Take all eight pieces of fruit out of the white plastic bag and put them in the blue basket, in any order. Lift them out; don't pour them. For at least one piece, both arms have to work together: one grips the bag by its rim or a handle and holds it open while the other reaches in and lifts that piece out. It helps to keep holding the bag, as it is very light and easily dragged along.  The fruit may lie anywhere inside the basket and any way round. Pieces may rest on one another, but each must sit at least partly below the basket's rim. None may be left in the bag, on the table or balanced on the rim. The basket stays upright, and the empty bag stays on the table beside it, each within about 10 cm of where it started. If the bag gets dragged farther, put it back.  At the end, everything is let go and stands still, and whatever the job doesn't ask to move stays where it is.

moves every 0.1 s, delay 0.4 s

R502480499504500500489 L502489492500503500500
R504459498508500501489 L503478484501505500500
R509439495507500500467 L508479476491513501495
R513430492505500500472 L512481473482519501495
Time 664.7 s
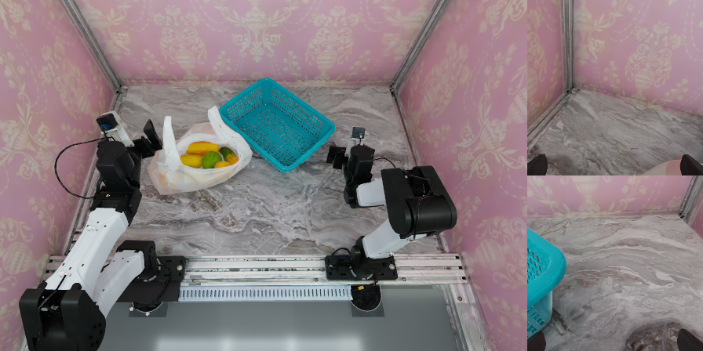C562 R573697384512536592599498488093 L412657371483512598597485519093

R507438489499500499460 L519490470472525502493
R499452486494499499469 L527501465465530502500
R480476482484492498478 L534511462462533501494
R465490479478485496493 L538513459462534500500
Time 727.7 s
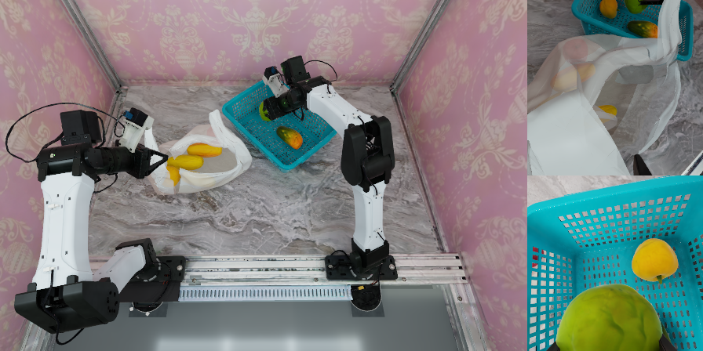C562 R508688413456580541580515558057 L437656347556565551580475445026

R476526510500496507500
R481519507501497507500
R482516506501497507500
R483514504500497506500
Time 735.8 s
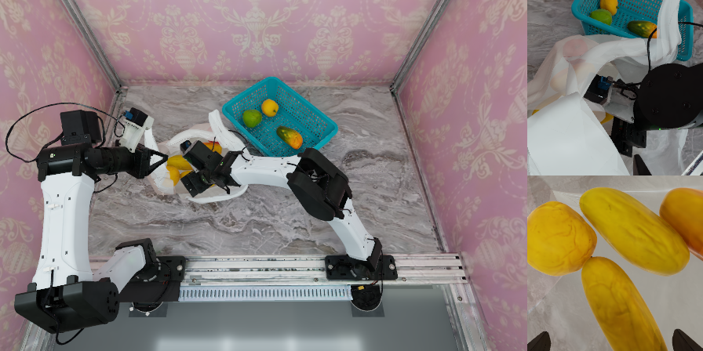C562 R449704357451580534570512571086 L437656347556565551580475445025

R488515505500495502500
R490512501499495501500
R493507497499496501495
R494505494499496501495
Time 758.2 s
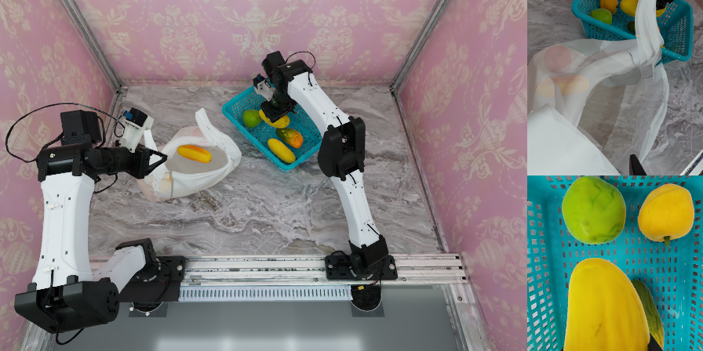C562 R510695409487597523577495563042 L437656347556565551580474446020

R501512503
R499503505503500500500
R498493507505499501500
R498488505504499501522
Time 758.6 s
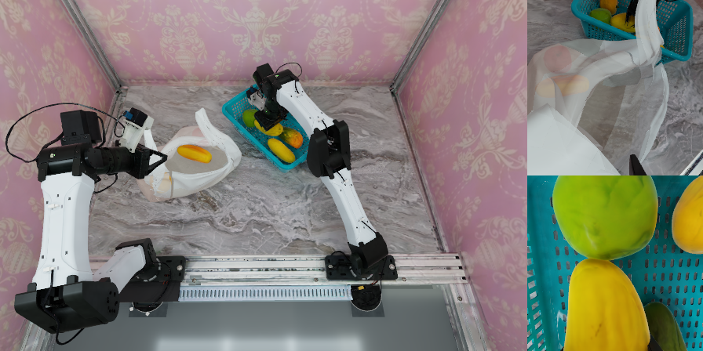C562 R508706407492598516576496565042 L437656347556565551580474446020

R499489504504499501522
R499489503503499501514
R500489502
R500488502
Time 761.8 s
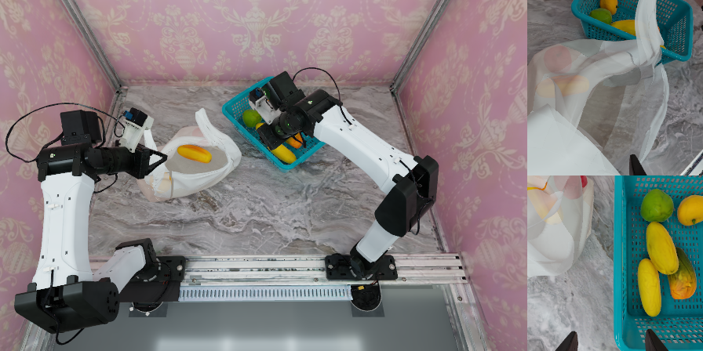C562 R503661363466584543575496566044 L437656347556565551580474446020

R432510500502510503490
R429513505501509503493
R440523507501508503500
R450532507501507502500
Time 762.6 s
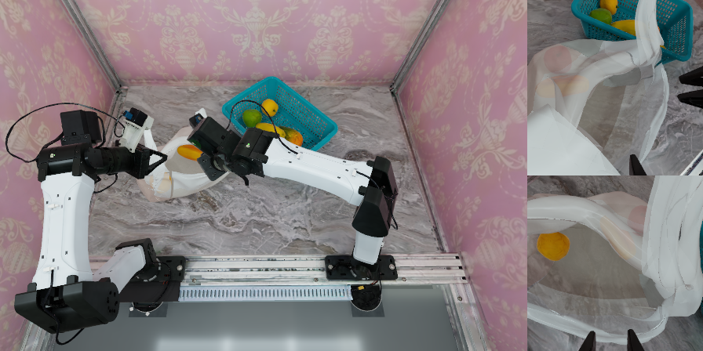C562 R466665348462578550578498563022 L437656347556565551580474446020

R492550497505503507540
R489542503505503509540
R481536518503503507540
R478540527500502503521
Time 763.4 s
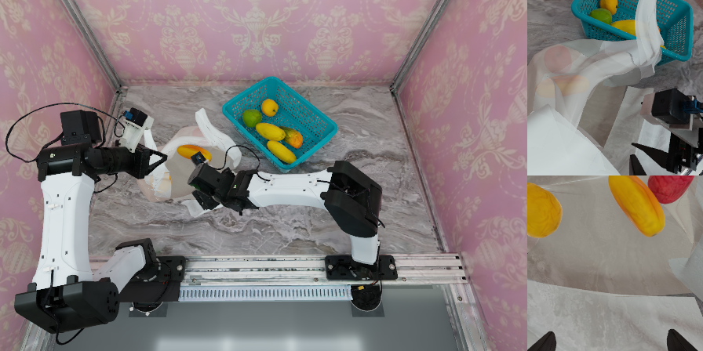C562 R463694344462576552578497562083 L437656347556565551580474446020

R482518539497493491500
R486522537498493491500
R490525530500494492500
R492525528502495494500
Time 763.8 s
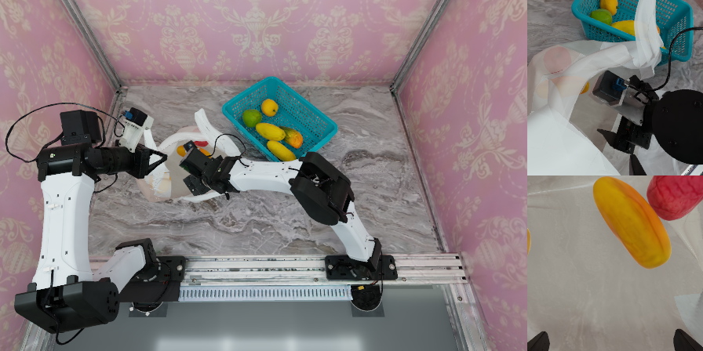C562 R455701360465578551579495561088 L437656347556565551580475445020

R498530519501496493500
R500532515500497493500
R503534510498499494500
R505534507497500494500
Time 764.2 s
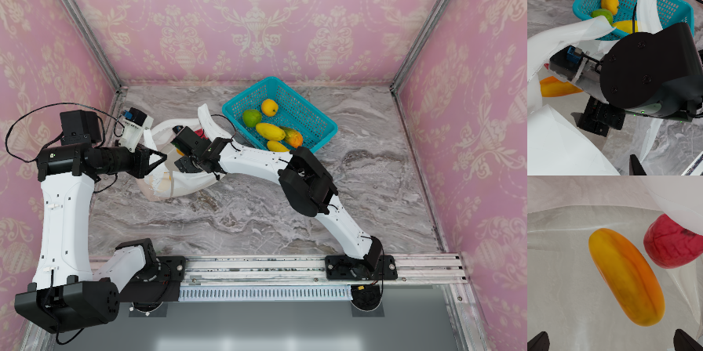C562 R447698373463577552575492565088 L437656348556565552580474446020

R507535505496501494500
R507535504496501494500
R507535504496501494500
R507535504496501494500
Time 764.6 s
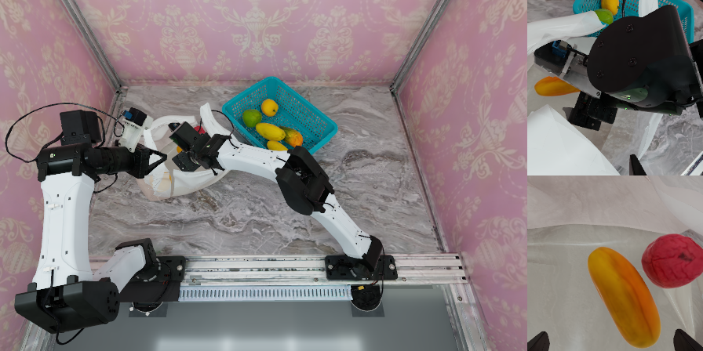C562 R445697376462575554573489567088 L437656348556565552580474446020

R507534503496501494500
R510533501495501494500
R505514499497501497500
R496490497
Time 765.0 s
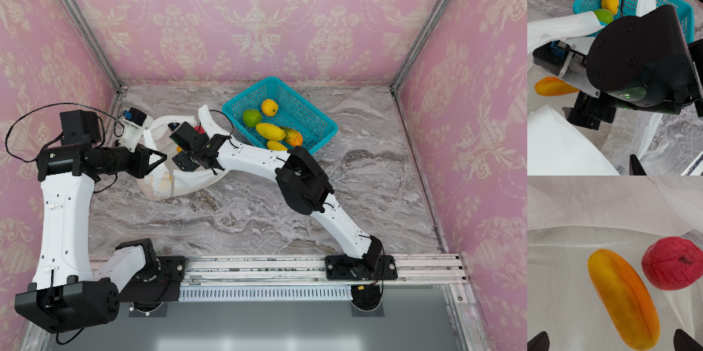C562 R444698377461574555573488568088 L437656348556565552580474446020

R493483498502500504500
R493483499502500504500
R494483500502500504500
R494483500502500504500
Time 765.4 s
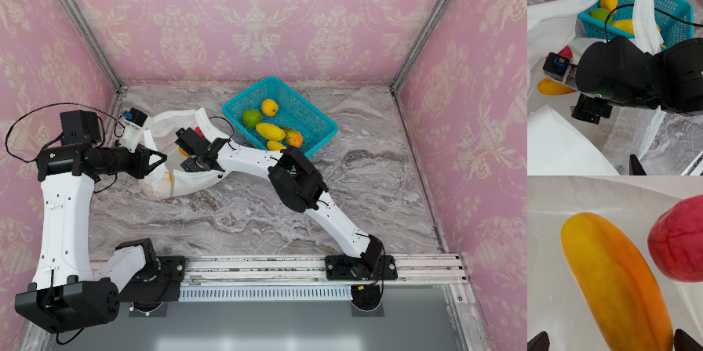C562 R449711378470581550573485567088 L437656347556565551580475445020

R494484500502500504500
R494484500502500504500
R495487501502499503500
R497492501
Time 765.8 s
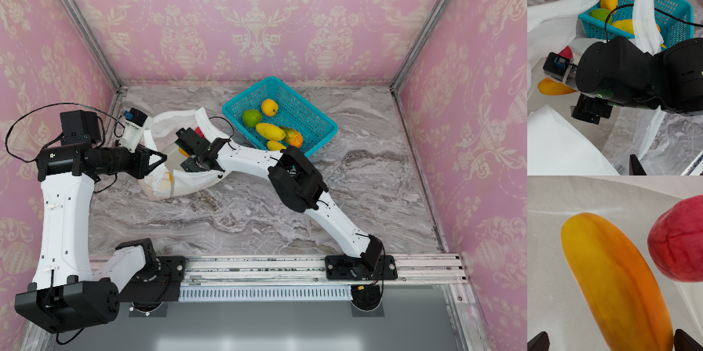C562 R449711378470581550573486567088 L437656347556565551580475445020

R498497502
R499500502
hold
hold
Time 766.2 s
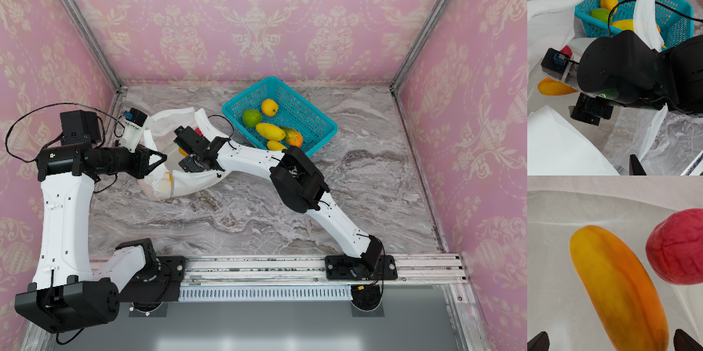C562 R448707378467579551573487567088 L437656347556565551580475446020

hold
R501502500
R501502500
R501502500
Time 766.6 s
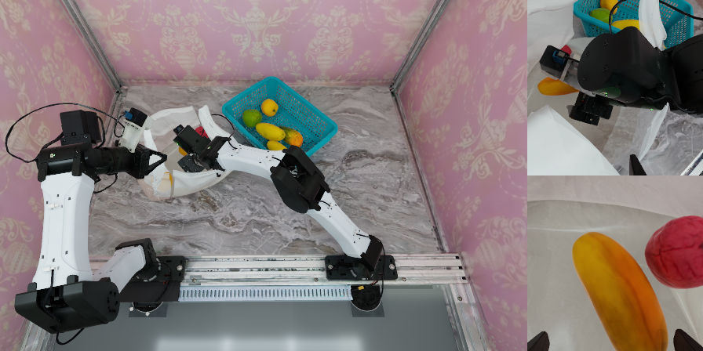C562 R448706378466579552573488567088 L437656347556565551580474446020

R501502500
R501502500
R501502500
R500505504
R499507508
R495514515503501502500
R490522519506500504500
R490531521507501504500
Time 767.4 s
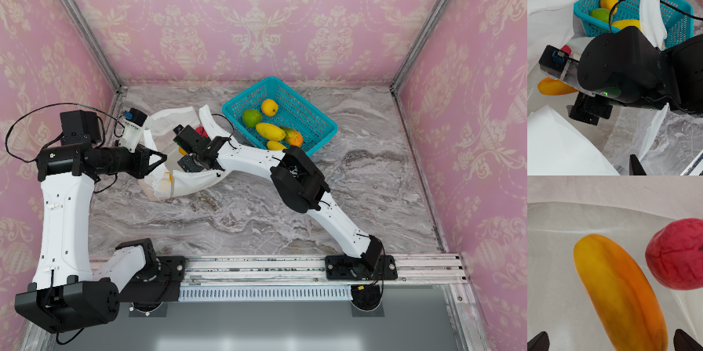C562 R448706378466579552573487567088 L437656347556565551580474446020

R492539520507501503500
R496539515505501501500
R499534511504501500500
R501526508503502499495
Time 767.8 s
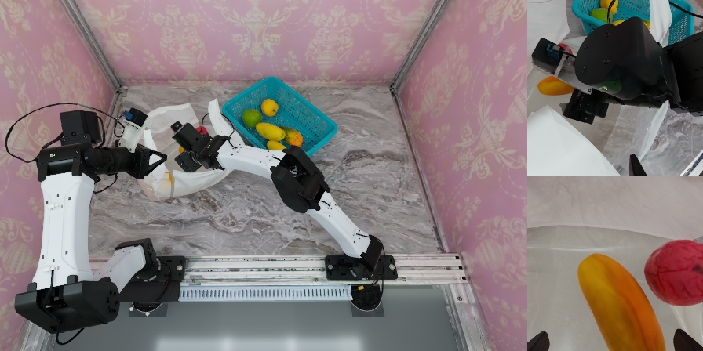C562 R444704381461574555573488567088 L437656347556565551580474446020

R502522506502502498495
R504523505501502497490
R505525504500502496490
R506526503499502496490
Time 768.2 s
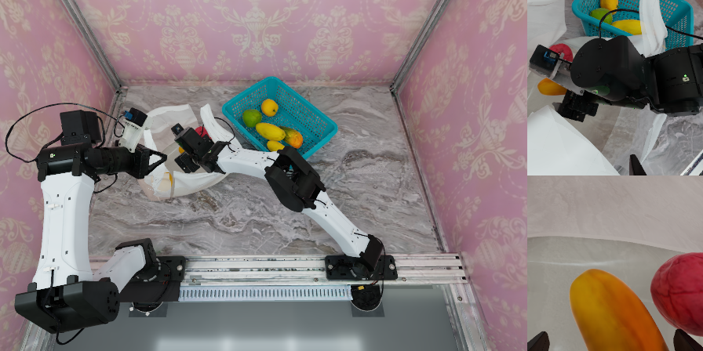C562 R442708384457569559573488567087 L437656347556565551580474446020

R506526503499502496490
R506524502499502496490
R505519500498501497490
R504516497497500498490
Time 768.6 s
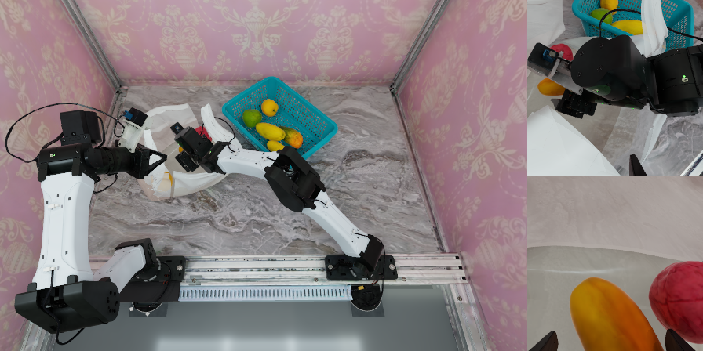C562 R441708385457568560573487567073 L437656347556565551580474446020

R503514496497500498490
R503511495497499498490
R502509495497499498490
R502508495497500499490
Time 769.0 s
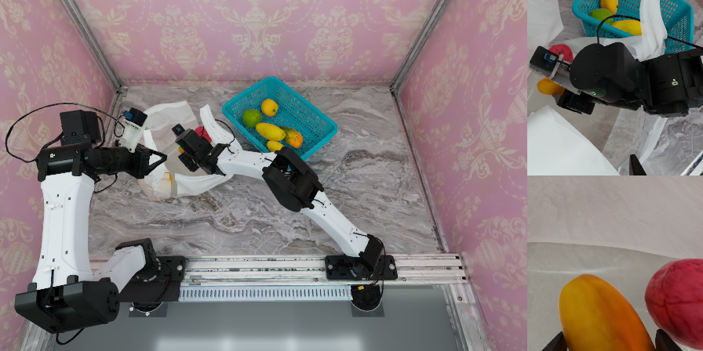C562 R442711387459567562574485565058 L437656347556565551580474446020

R502507496498500499490
R502507496498500499490
R502507496498500499490
R502506497498500498490
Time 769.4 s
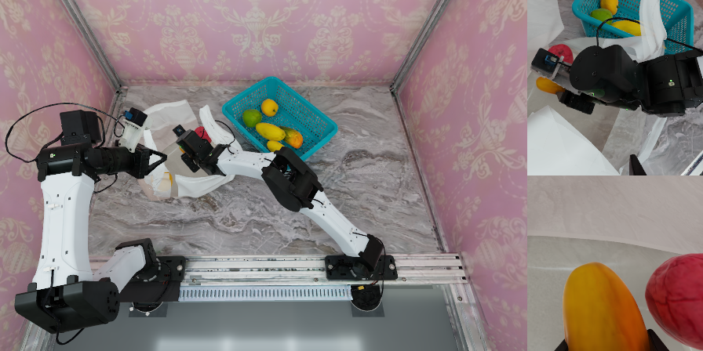C562 R442712387460567562574485565046 L437656347556565551580474446020

R502506497498500498490
R503506498498500498495
R503505498498500498495
R503505498498500498495
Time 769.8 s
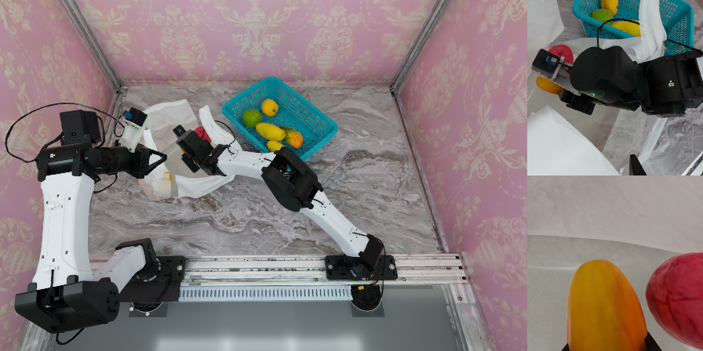C562 R442712387459567562575485565040 L437656347556565551580475446020

R502505497498500498505
R502505498
R502504498
R502504498
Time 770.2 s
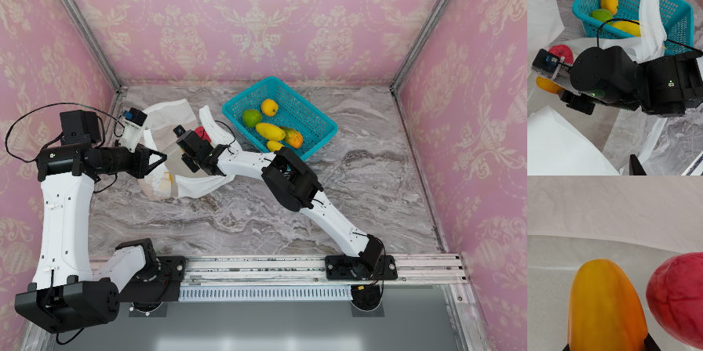C562 R442712387459567562575485565040 L437656347556565551580475446020

R502504498
R502504499
R502504499
R501504499
R501503499
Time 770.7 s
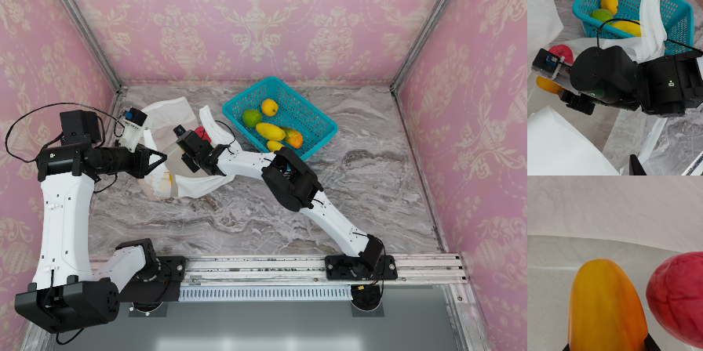C562 R442712387460568562575486565040 L437656347556565551580475446020

R501503499
R501503499
R501503499
R501503499
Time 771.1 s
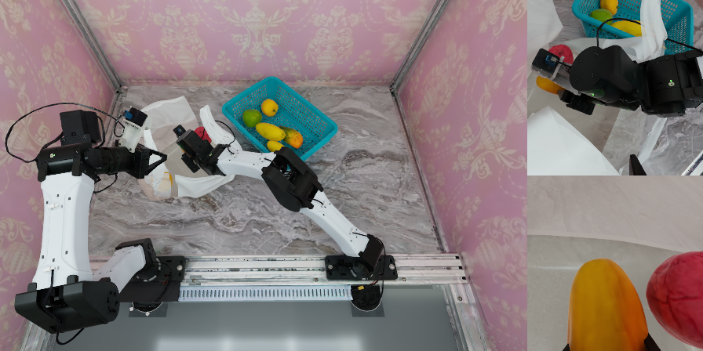C562 R442712386460568561575486565040 L437656347556565551580475446020

R501503499
R501503499
R501503500
R501503500
R501486499500500501500
R501470497501500502500
R505456492499500501500
R508442487497500501500
R514436477497501502500
R515429471499502505500
R515424462502504510500
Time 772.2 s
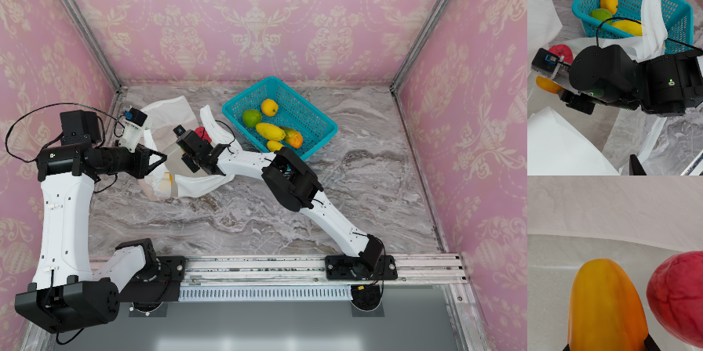C562 R443712386461570560574486565040 L437656347556565551580474446020

R511418459506504515500
R506412459509505520500
R502406462511506523500
R504410461510506522500 L498502502
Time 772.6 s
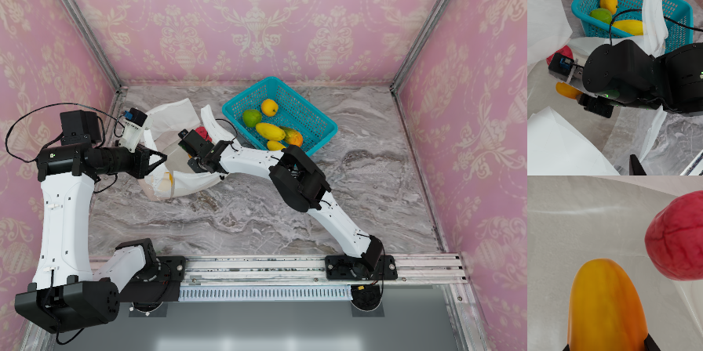C562 R452711376469581550573486567040 L437656347556565551580474446020

R505413461510507522500 L498504500497498500490
R505409467510507522500 L497506499496498500490
R503402474511508523500 L497505498497498500490
R500390485512507522500 L498503498
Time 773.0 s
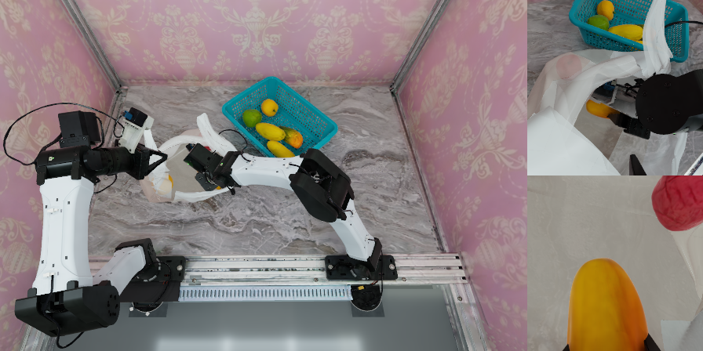C562 R461704357470583547575490566040 L438654347557563553579478442020

R500382492512506521500 L499501499
R503376500512505520500 L500501500
R507370505512505521500
R524384516512504519500
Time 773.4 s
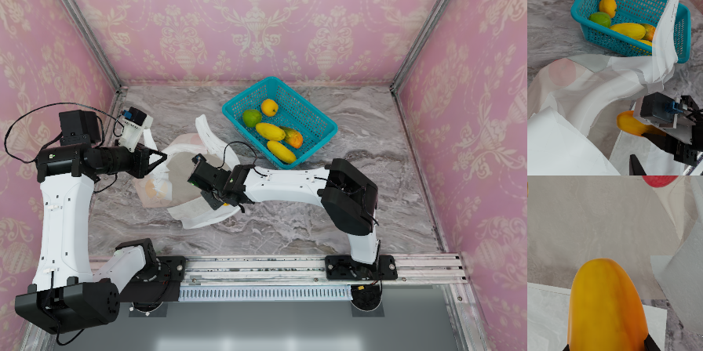C562 R468694341470584546576492564039 L437655347556564552580474445020

R540400525511504518500
R555426537509503515500
R561444547508501513500
R555460552508499511500
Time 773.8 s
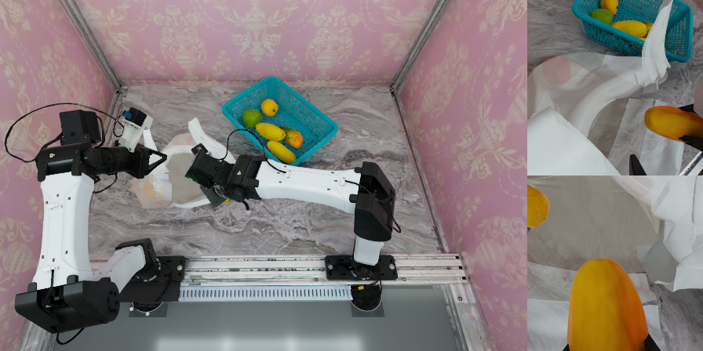C562 R473672337469583547578494562039 L437656347556565551580473446020

R544466555508497510500
R532470562509496509500
R526472568510496508500
R521477575510496506500
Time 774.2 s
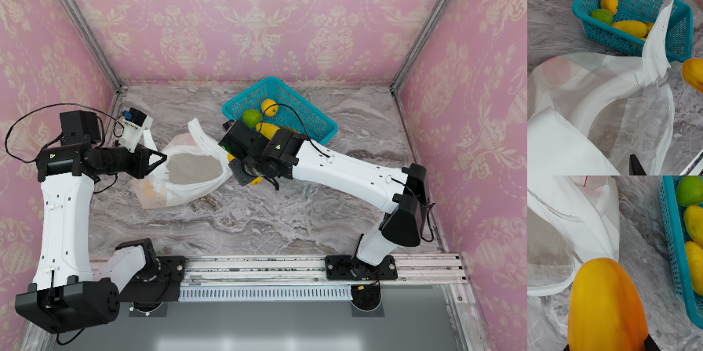C562 R496667348475586544583495556039 L437656347556565551580474446020

R516479581511495504500
R516477586513496503500
R517476588515496502500
R515479586515496501500
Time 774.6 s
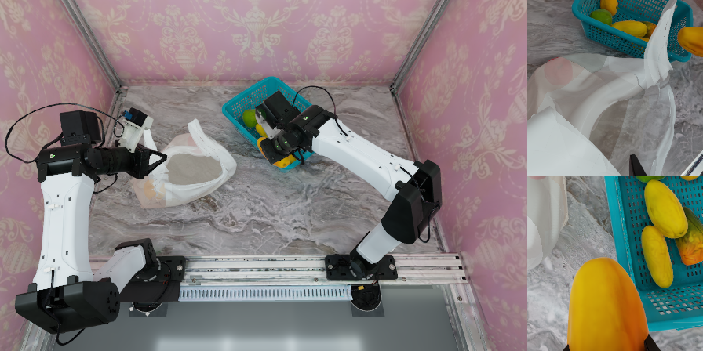C562 R513674365482592534585497552039 L437656347556565552580474446020

R513483585515496499500
R505488578516496499500
R499492572516497499500
R493496566517497500500
